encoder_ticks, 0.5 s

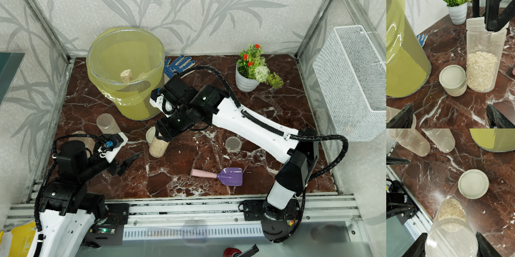R joints 55 99 97 -59 -14 17, 214 60 220, 7 52 -85, 66 -66 -35, 56. L joints -10 18 23 -33 28 26, 184 185 179, 67 -62 -42, -73 -66 -20, 82. Camera -127 -12 887, 46 -2 -89, -3 -100 1
2672,3175,3149,1373,1885,2239,56,1933,2249,2314,1667,2366,2344,82

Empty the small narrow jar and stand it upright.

2653,3215,3199,1424,1831,2221,15,1901,2221,2300,1714,2340,2295,82
